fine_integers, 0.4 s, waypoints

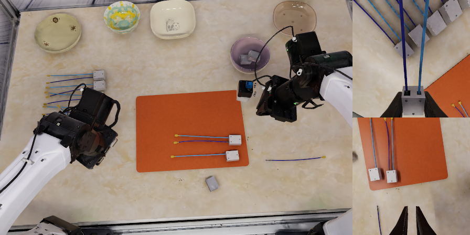R 321 -174 112, 4 41 -91, 100 -9 0, 12. L 230 231 86, 19 2 -98, 80 -58 15, 24. Camera 6 12 853, 37 4 -93, 1 -100 -4
32138,-17379,11176,-20858,-19005,-4489,1248,23014,23080,8639,27167,14037,2808,2434

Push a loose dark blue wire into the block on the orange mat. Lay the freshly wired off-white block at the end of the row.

32158,-17376,11179,-20858,-19009,-4500,1296,20197,26888,9458,22849,21146,503,0
